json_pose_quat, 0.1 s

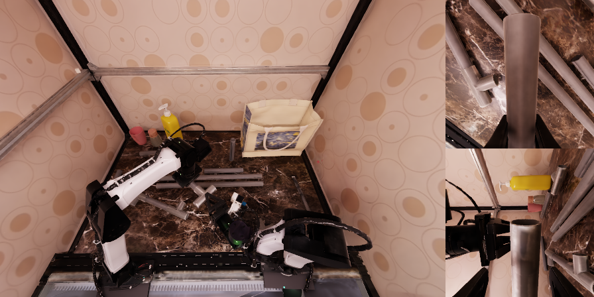R 207 -15 167, 84 55 0, -1 1 -100, 66. L 300 75 161, 16 13 -98, 70 -71 2, 26. Camera -55 -51 795, 64 -4 -77, -6 -100 1
{"right": {"position": [0.207, -0.015, 0.167], "rotation": [0.624, -0.620, 0.340, -0.333], "gripper": 0.066}, "left": {"position": [0.300, 0.075, 0.161], "rotation": [0.032, -0.919, -0.379, -0.099], "gripper": 0.026}}

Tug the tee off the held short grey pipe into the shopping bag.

{"right": {"position": [0.220, 0.002, 0.157], "rotation": [0.615, -0.634, 0.335, -0.327]}, "left": {"gripper": 0.000}}
